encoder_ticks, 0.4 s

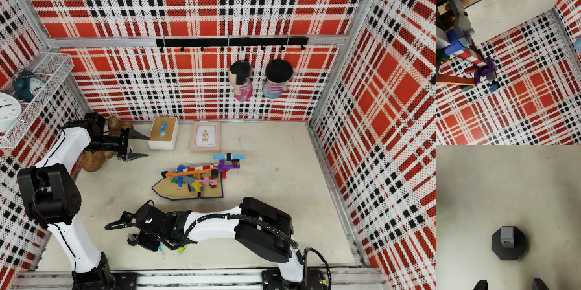R joints 74 113 71 -3 -3 -1, 136 197 88, 14 70 -69, 97 -23 -3, 31. L joints 7 110 95 -68 69 -69, 399 194 236, 15 -92 -35, 90 -2 43, 58. Camera -133 -64 879, 64 0 -77, -1 -100 -1
2895,3334,2857,2017,2009,2036,31,2130,3300,3131,1271,2838,1261,58

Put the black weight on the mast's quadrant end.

2909,3358,2869,2016,2032,2032,30,2130,3300,3131,1271,2838,1261,58
